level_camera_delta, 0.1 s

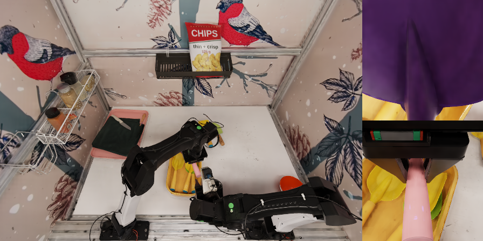R 85 715 286, -21 46 86, 97 -1 24, 45. L 52 745 390, -3 100 5, 96 1 28, 16. Camera 874, 0 76 65, 100 1 0

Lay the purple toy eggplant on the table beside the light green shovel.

R487522533498495499501 L500500500500500500484
